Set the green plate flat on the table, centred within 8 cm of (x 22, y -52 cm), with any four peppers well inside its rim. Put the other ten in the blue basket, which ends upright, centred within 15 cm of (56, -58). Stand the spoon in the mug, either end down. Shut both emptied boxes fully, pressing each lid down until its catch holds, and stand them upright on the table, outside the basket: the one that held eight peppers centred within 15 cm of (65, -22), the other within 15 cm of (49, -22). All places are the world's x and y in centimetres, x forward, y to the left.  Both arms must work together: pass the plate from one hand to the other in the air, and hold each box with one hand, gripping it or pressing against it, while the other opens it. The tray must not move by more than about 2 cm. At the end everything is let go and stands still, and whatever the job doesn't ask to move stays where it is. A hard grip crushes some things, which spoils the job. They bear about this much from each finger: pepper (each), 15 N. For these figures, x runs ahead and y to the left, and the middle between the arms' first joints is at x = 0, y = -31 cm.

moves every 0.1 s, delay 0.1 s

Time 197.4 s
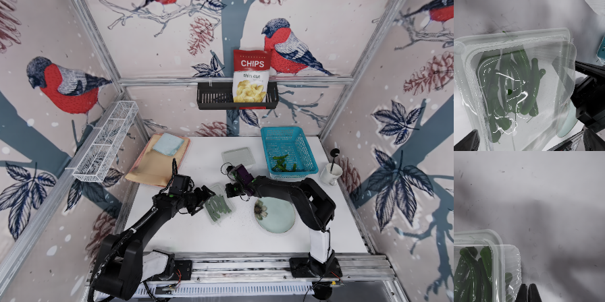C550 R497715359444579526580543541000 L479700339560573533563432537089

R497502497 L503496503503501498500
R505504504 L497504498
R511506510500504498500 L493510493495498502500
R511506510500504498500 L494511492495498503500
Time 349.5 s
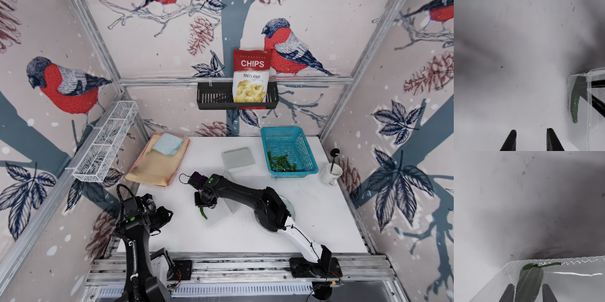C550 R467721342470595504594529520020 L436702323528582551579451536026

R500509498499500498495
R501509497499500498509
R501509497
R501509497
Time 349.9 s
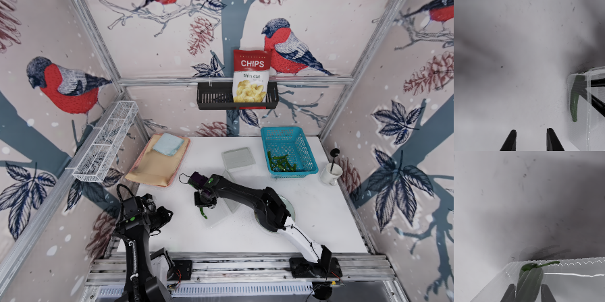C550 R467721342469595504594529520019 L436702323528582551579451536026

R501508497
R502508497
R503508497
R503508496
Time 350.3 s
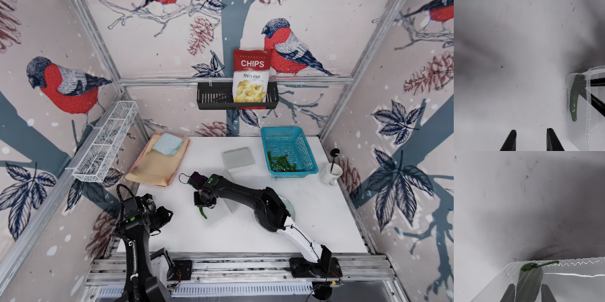C550 R466721342469595504593530520019 L436702323528582551579451536026

R503508496
R503508497
R503508496
R503508496
R503508497
R505495497
R508481498
R509466498499499499500
R509450499500499501500
R506432500502500504500
R503418503504500507500
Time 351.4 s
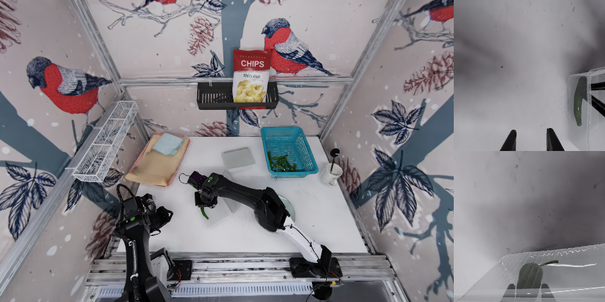C550 R469719341473596502595526519019 L436702323528582551579451536026

R501425504505500508500
R502438503504500507500
R505452501503500505500
R503456502504499506500
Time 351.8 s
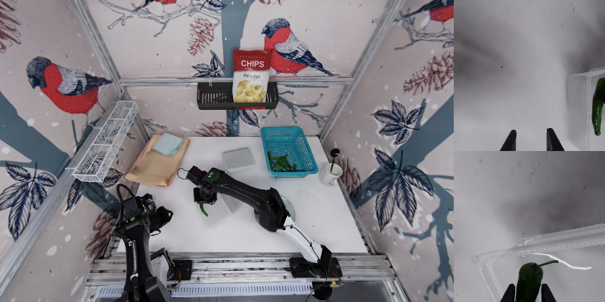C550 R468710341472596502594527519019 L436702323528582551579451536026

R501456504504499507500
R499456504504500508500
R499458504504499507500
R497462503504499507500
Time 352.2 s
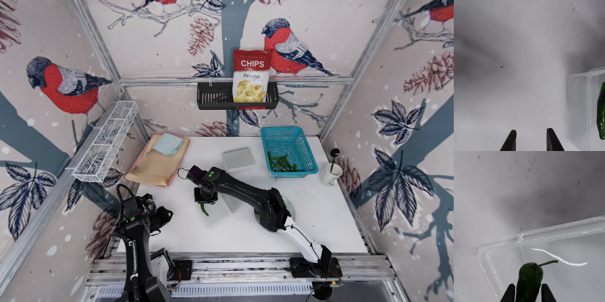C550 R469707341472596502594527519019 L436702323528582551579451536026

R498473503504499505500
R500489502
hold
R501509501
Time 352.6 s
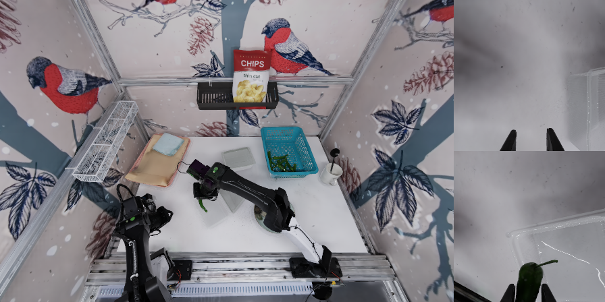C550 R468697341466594506592532521019 L436702323528582551579451536026

R501509500
R501509500
R501509500
R500507500
R499505501
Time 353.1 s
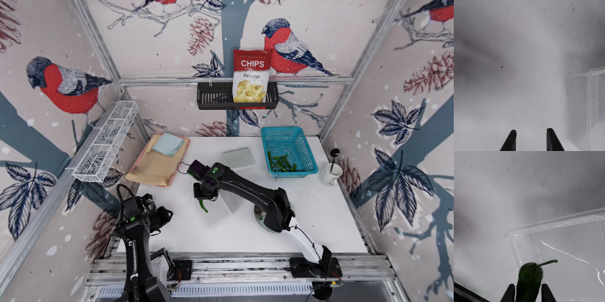C550 R469698341467594505592532521019 L436702323528582551579451536026

R499505501
R499504501
R499504501
R500505501
R500504501
R502490502501501502500 L514501499500498500495
R505474504503501504500 L528503499500497500495
R507459505504501506500 L538505499500494500495
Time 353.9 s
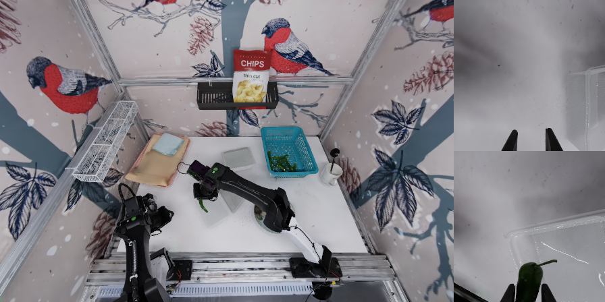C550 R469698341467594505592532521019 L439702323529582550580450535023

R506456505505501507500 L523505500499491500495
R512445508507500508500 L518506504499486500495
R518440511509500508500 L518509506498484500495
R524438514511500508500 L529509505500486501495
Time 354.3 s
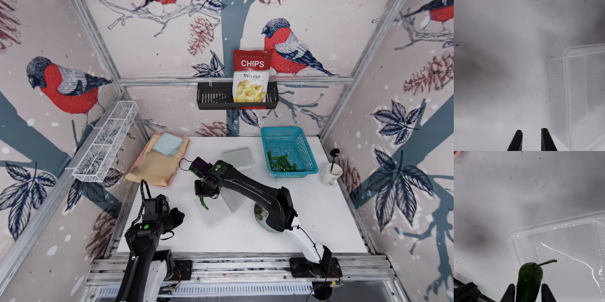C550 R470692343464593508592534521019 L451703321530581550580450533016

R521450512509500507500 L517506508501485500495
R520451512510500507500 L505512512502484501495
R519452513511500507500 L497521515502484501495
R522448514512500507500 L502530512502489501495
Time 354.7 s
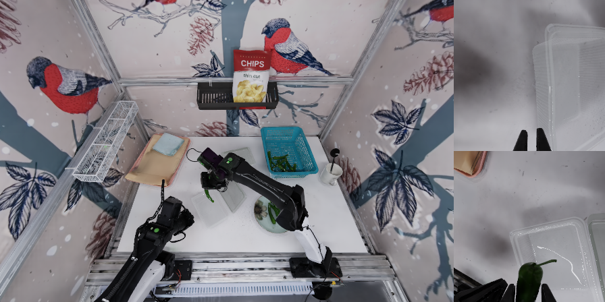C550 R477681347459590514590537523019 L460706321529582550578450537008

R518452512510500507500 L502522510503492500495
R519449513511500508500 L500508512505493500500
R521449513511500508500 L499496513506494500500
R524446514512500508500 L498496511505496500500
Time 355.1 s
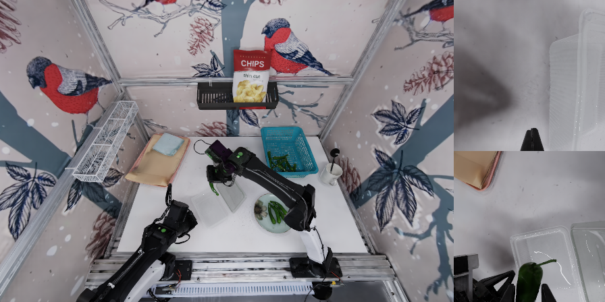C550 R482672352456587520589539525019 L461714322526583549576451542000

R519452511511500507500 L497498507503497501500
R522454512511500506500 L497499506503497501500
R526456514511500505500 L497500504502498501500
R531454517512500504500 L497501502
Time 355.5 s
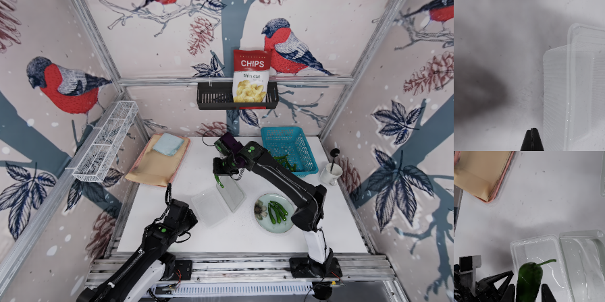C550 R488663356453584527587541527019 L461713324525581553576450542000

R526459513510500504500 L498502500
R529465512510500502500 L499502499
R533470513509500499500 L499502499
R541473517509501497500
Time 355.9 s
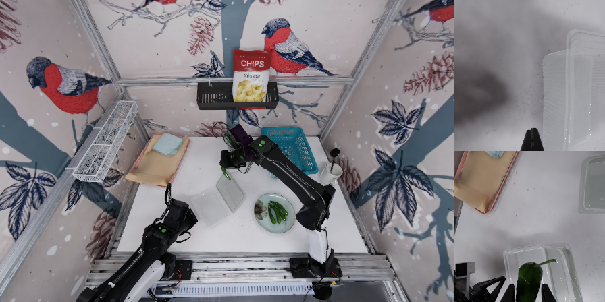C550 R496658363452582533587540529019 L461713324524581554575450542000

R535476512508501497500
R535478511508500497500
R536478511508500496500
R541480514508500495500
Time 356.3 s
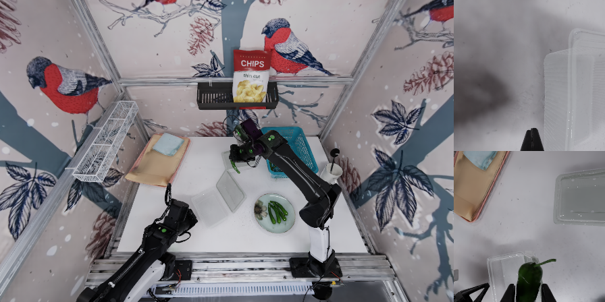C550 R506656370457582538590534529019 L461713324524581553575450542000

R535481511507501496500
R535482511508501495500
R535482510508500495500
R540482514508500494500
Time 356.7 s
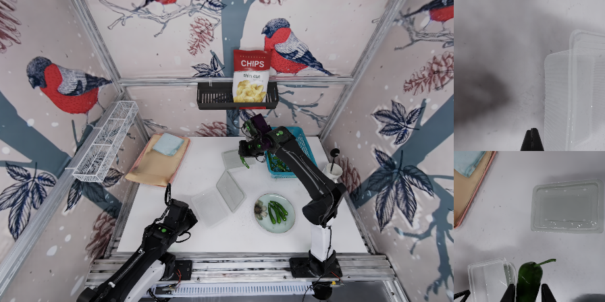C550 R516657377462583542592528528019 L461713324524581553575450543000

R535481511507501495500
R535482511508501495500
R534481512508500494500
R538481515509500494500
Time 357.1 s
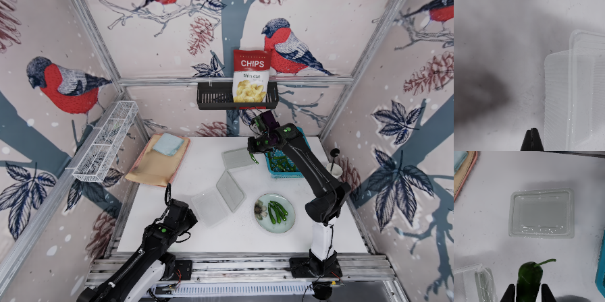C550 R526657383469583545594521527019 L461713324524581553575450542000

R532481512508501495500
R531485513507501495500
R530490513506500495500
R534495517505500494500
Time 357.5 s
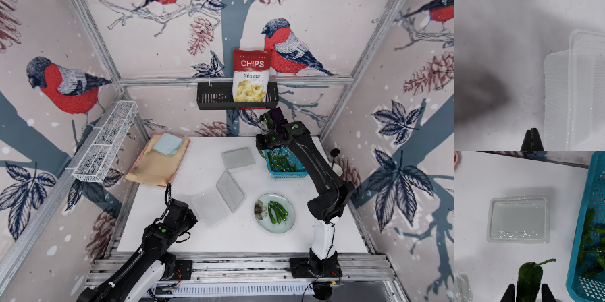C550 R536657388475584549596514526019 L461713324524581553576450542000

R529495514504501495500
R523507513501500494500
R518519512498499494500
R520528514495499494500
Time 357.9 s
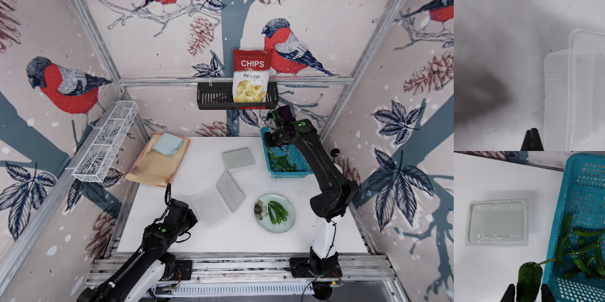C550 R546659393480584550597508524019 L461713324524581553576450542000

R518522512496499495500
R518524511496499495500
R516524509496499495500
R519529510494499495500
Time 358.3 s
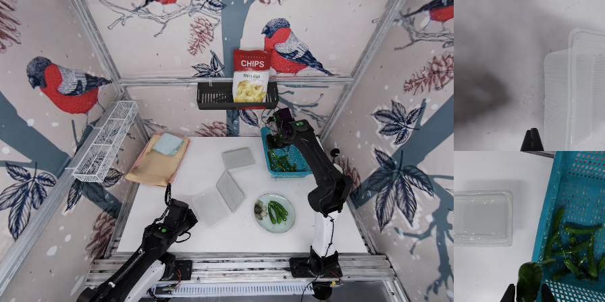C550 R552669397486589544597504524019 L461713324524581553576450542000

R515524510495500496500
R517526510495500495500
R517524510495499495500
R520526512495499494500
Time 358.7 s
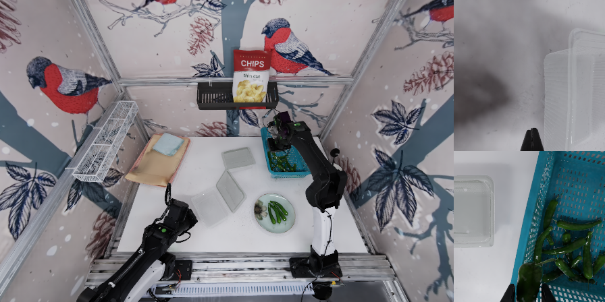C550 R557679400490592537597501524019 L461713324524581553576450542000

R517518510496500496500
R518520509495500495500
R517519508495499495500
R520524511494499494500
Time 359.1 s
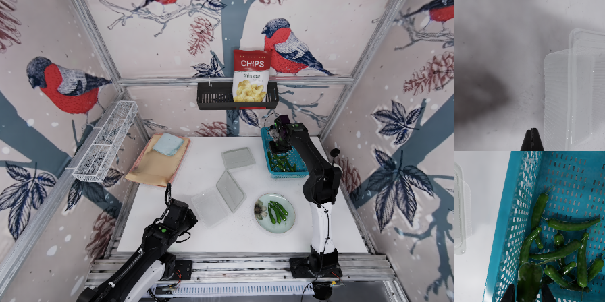C550 R563689404494595531597498523019 L461713324524581553576450542000

R517520506495500495500
R514524503496500496500
R510526500497500497500
R506526501498499498500
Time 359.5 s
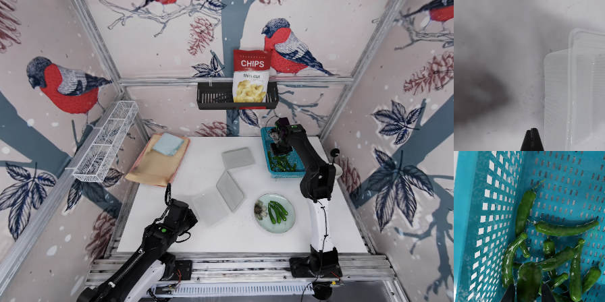C550 R568699406499597526597495523019 L461713324524581553576450542000

R504531503
R503535504
R502529504
R501512506503500500514
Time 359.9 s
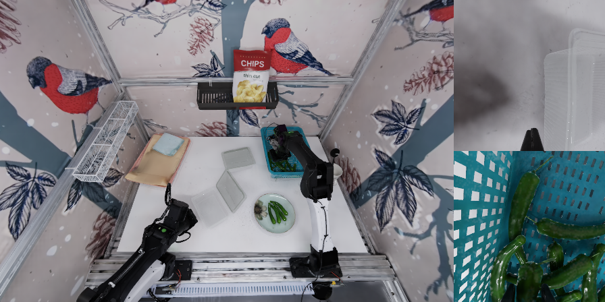C550 R569713404500598520597495525019 L461713324524581553576450542000

R500497510505501500511
R501496507504501500505
R501497504
R500483498502498500500
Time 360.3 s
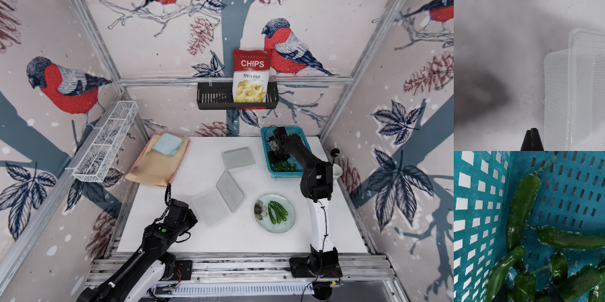C550 R569713407500597524597494524030 L461713324524581553576450542000

R499468492501495501500
R498454488501493502500
R495445479503487505500
R492437473506482509500
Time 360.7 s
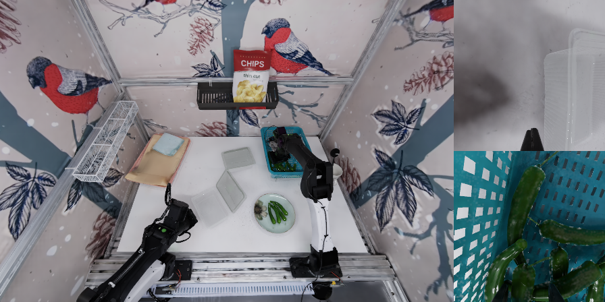C550 R569710404499598522595494530030 L461713324524581553576450542000

R493447476506484508500
R490455474505481509495
R487464471504478510495
R483469465503475511495
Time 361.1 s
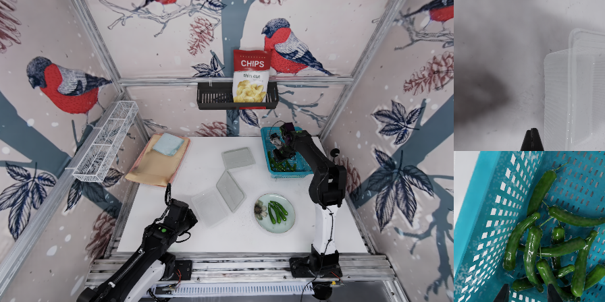C550 R568698396488596524589500545026 L461713324524581553576450542000

R481464466505473512495
R477464470507472513495
R474469470507471514495
R473477470505471514495
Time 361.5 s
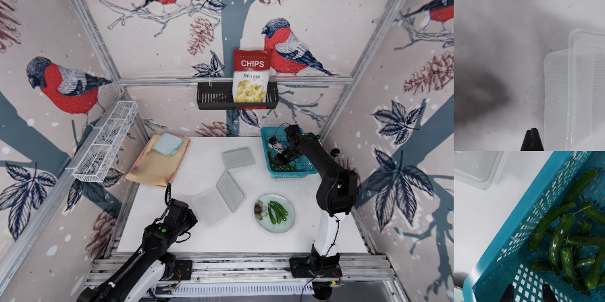C550 R564693388475594522577506563020 L461713324524581553576450542000

R471480471505471514495
R470481472505472514495
R469481470505471514495
R468480469506471514495
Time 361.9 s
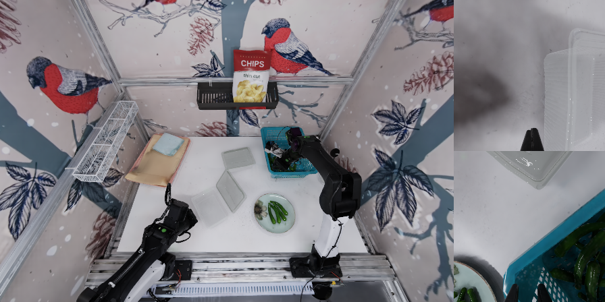C550 R557692380459590514555512583012 L461713324524581553576450542000

R467480467505471514495
R465481465505470515495
R464481465504470515495
R465482464504470515500
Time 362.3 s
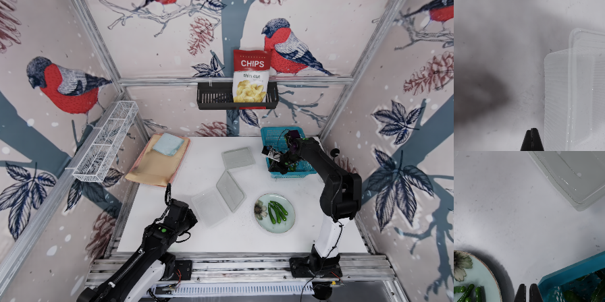C550 R550691374447585506530512595000 L461713324524581553576450542000

R465483464503471515500
R463488465502471515500
R462492466501471514500
R461498468500471514509
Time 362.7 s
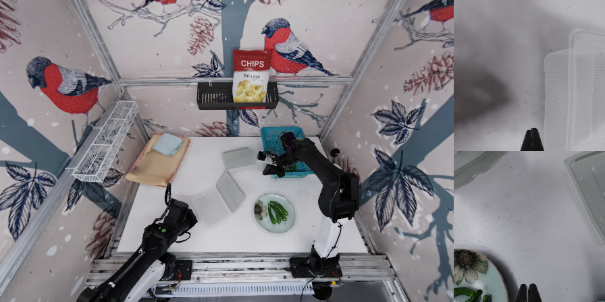C550 R541689367439579495502508600000 L461713324524581553576450542000

R460503472499471514500
R461502477500473514500
R464499481500476513500
R469496482500480512500
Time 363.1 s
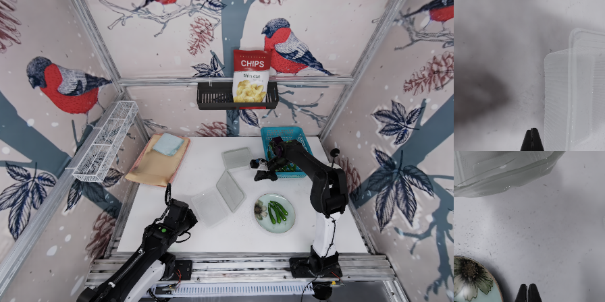C550 R531695362436574479475506597000 L461713324524581553576450542000

R478492485499486509500
R482492485498489508500
R483492486497490508500
R482493486496490507500
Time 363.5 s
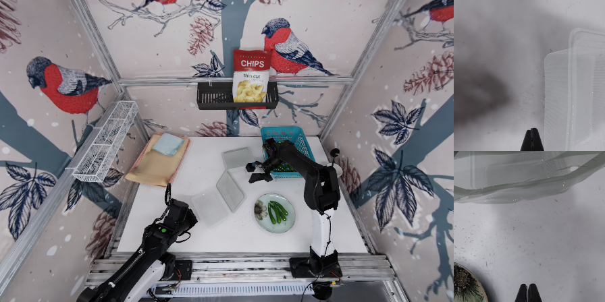C550 R527696361435571473464502593000 L461713324524581553576450542000

R482494486496491506500
R484493486496492506500
R485492486495493506500
R486492487495493506500
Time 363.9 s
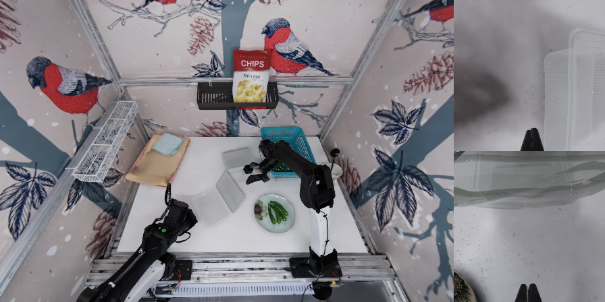C550 R523697360435570469456499590000 L461713324524581553576450542000

R487492487495494505500
R489491486495495504500
R491489487495497504500
R493489488494498503500
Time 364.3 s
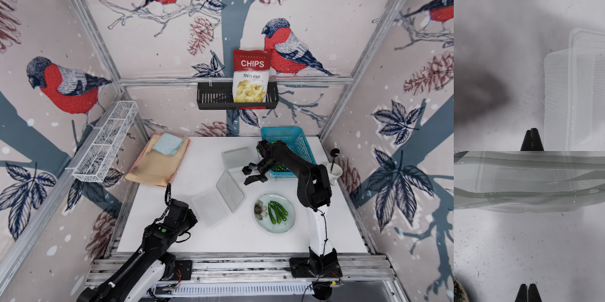C550 R522698360436569466452498588000 L461713324524581553576450542000

R493489489494499503500
R493489489494499503500
R493489489494499503500
R494491490495499503500
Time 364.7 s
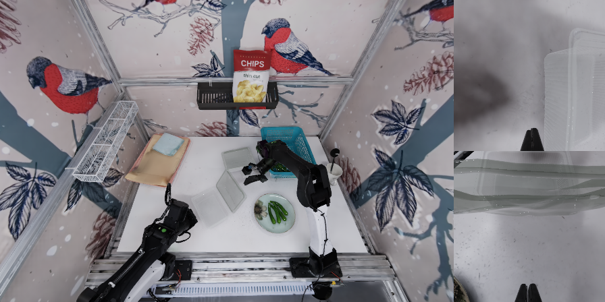C550 R521697359435568465451499587000 L461713324524581553576450542000

R497494493496499502500
R499498496
hold
hold
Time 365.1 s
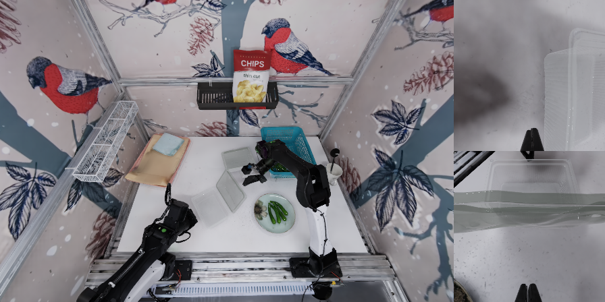C550 R520695357434565462451501587000 L461713324524581553576450542000

hold
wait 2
R491491495 L506500503
R481481490 L512500506
R478477489 L513499508
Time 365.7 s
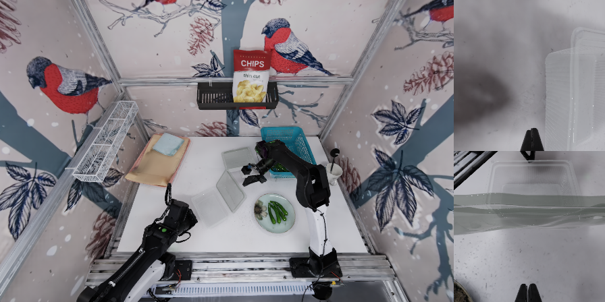C550 R519695356434565461450502587000 L461714324524582552576451543000

R473470487 L510493511503498499500
R473465486502503500500 L506488514506497498500
R477465489503503501500 L504486513506497498500
R472464488504503502500 L504487512506498498500
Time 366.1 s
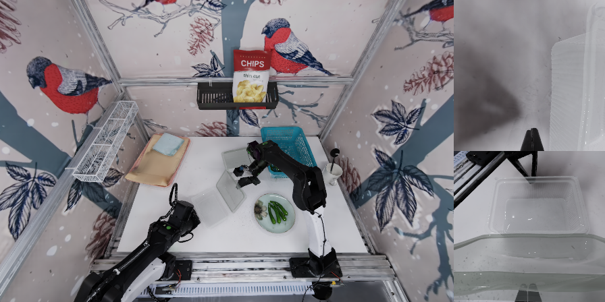C550 R510691351437565458448505585000 L463717323523585548577454544000

R469467488504504502500 L504488511505498498500
R472473489504504502500 L504488510505498498500
R468477487504503503500 L504489509505499498500
R465481488505503503500 L502493506503499499500
